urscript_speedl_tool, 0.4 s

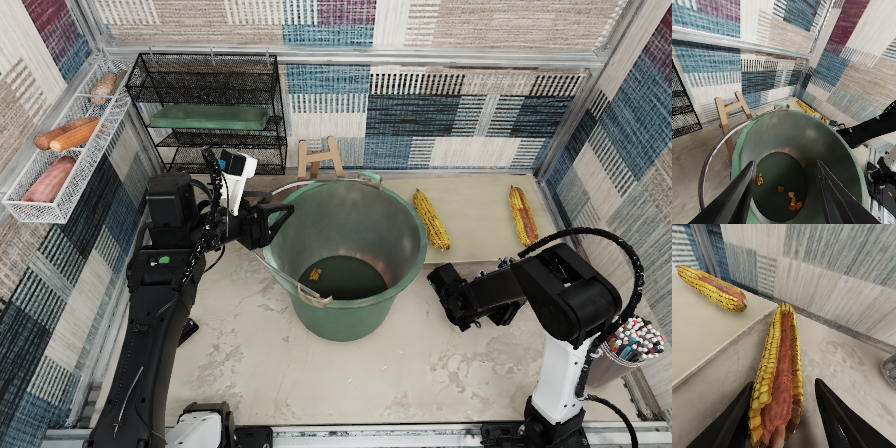R 424 855 468, 85 31 42, 49 -19 -85, 65. L -98 532 460, 73 24 64, 68 -26 -68, 59. Camera 885, 1 79 62, 100 -1 0

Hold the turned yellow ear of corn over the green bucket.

speedl(in_tool([0.001, -0.015, -0.003, -0.20, -0.10, -0.06]), a=5) # right
rq_move(91) # right
speedl(in_tool([0.000, 0.000, 0.000, 0.00, 0.00, 0.00]), a=5) # left
rq_move(94) # left
